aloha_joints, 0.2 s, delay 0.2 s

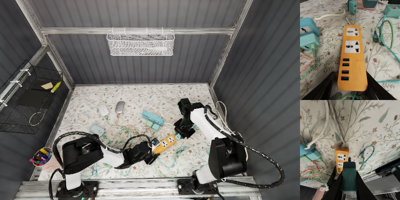R joints 10 86 63 -68 -8 61, 238 -236 113, -5 14 -99, -77 -63 -5, 26. L joints -67 111 41 33 -9 -6, 194 -94 14, 44 -66 -61, -84 -55 -2, 70. Camera -124 -63 885, 63 -1 -78, -2 -100 0
[-1.169, 1.938, 0.715, 0.570, -0.158, -0.102, 0.72, 0.175, 1.493, 1.106, -1.188, -0.134, 1.069, 0.27]

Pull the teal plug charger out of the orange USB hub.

[-1.172, 1.897, 0.704, 0.555, -0.144, -0.098, 0.73, 0.149, 1.326, 0.958, -0.981, 0.176, 0.892, 0.00]
